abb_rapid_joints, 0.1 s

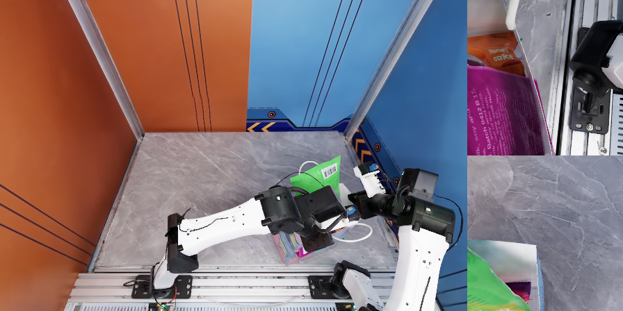R joints -25 51 72 -78 -27 -33, 199 -312 273, 63 21 -75, 29 -96 -2, 2. L joints -80 115 133 -70 3 2, 80 -184 282, 6 -59 -81, -99 -13 2, 3. Camera -138 51 879, 64 1 -77, 0 -100 -1
T_ROB_R: MoveAbsJ [-24.7,51.3,71.9,-77.8,-27.1,-32.9], vmax, fine, tool0;
T_ROB_R: g_MoveTo 2.3;
T_ROB_L: MoveAbsJ [-79.5,115.5,132.7,-70.5,3.0,1.8], vmax, fine, tool0;
T_ROB_L: g_MoveTo 2.9;

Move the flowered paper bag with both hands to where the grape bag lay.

T_ROB_R: MoveAbsJ [-20.4,52.2,75.4,-74.3,-26.4,-28.0], vmax, fine, tool0;
T_ROB_R: g_MoveTo 0.0;
T_ROB_L: MoveAbsJ [-78.6,115.0,135.7,-72.8,0.5,4.2], vmax, fine, tool0;
T_ROB_L: g_MoveTo 0.0;
